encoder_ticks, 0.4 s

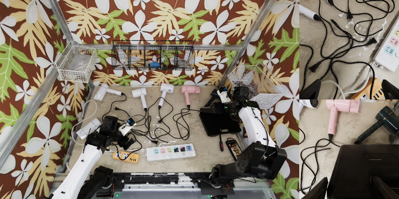R joints -15 84 76 -49 -13 -18, 372 -362 198, 56 8 -82, 12 -99 -2, 75. L joints -17 51 43 -48 21 26, 210 181 155, 39 -48 -78, -77 -64 1, 95. Camera -108 68 887, 62 -1 -78, -1 -100 0
1874,3001,2910,1493,1902,1847,75,1859,2629,2541,1503,2285,2345,95

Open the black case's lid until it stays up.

1921,3209,3230,1223,1989,1880,72,1859,2629,2541,1503,2285,2345,96
